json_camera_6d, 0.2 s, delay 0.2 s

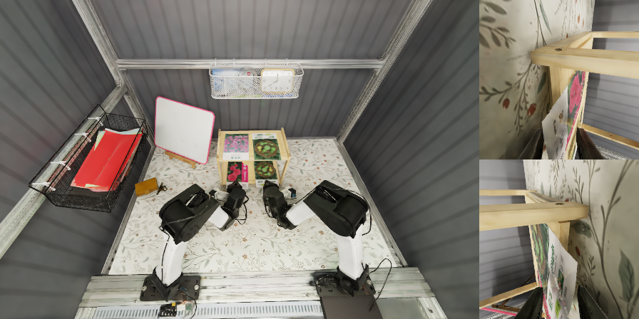R 136 131 882, -10 -44 89, 5 89 45, 32. L -19 133 880, 6 -45 89, 3 -89 -45, 32. Camera 795, -1 -63 -78
{"right": {"position": [0.136, 0.131, 0.882], "rotation": [0.993, -0.094, 0.067, 0.054, 0.892, 0.449], "gripper": 0.032}, "left": {"position": [-0.019, 0.133, 0.880], "rotation": [-0.998, -0.053, 0.045, 0.027, -0.891, -0.452], "gripper": 0.032}}

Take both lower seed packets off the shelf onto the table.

{"right": {"position": [0.137, 0.131, 0.882], "rotation": [0.994, -0.093, 0.064, 0.054, 0.891, 0.450], "gripper": 0.021}, "left": {"position": [-0.019, 0.132, 0.880], "rotation": [-0.998, -0.053, 0.045, 0.027, -0.891, -0.452], "gripper": 0.020}}
